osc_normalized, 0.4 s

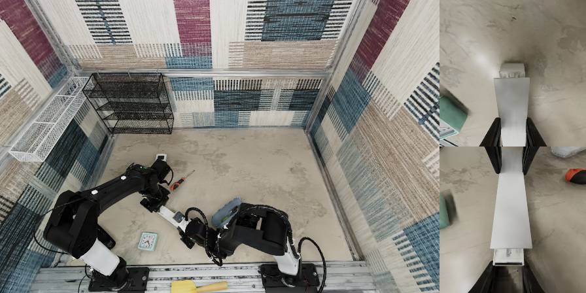R 181 99 13, 49 68 -54, 81 -58 1, 28. L 248 190 60, -4 -1 -100, 81 -59 -3, 27. Camera -114 -61 890, 64 0 -77, -2 -100 -1

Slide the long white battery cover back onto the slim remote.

[0.000, 0.000, 0.000, 0.000, 0.000, 0.000, 0.77, -0.004, -0.008, -0.054, 0.002, 0.006, -0.004, 0.65]
